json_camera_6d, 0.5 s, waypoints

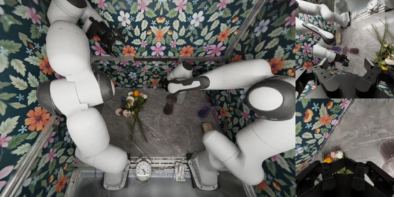R 133 -101 922, -33 29 90, 58 81 -5, 3. L -158 -272 602, 64 67 37, -74 41 54, 85. Camera 916, 0 -61 -79
{"right": {"position": [0.133, -0.101, 0.922], "rotation": [0.746, -0.504, 0.435, 0.581, 0.812, -0.053], "gripper": 0.003}, "left": {"position": [-0.158, -0.272, 0.602], "rotation": [-0.207, 0.619, -0.758, -0.736, 0.412, 0.538], "gripper": 0.085}}

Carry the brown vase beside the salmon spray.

{"right": {"position": [0.158, -0.084, 0.862], "rotation": [0.868, -0.391, 0.307, 0.447, 0.884, -0.136], "gripper": 0.042}, "left": {"position": [-0.158, -0.272, 0.602], "rotation": [-0.207, 0.619, -0.757, -0.735, 0.412, 0.538], "gripper": 0.085}}
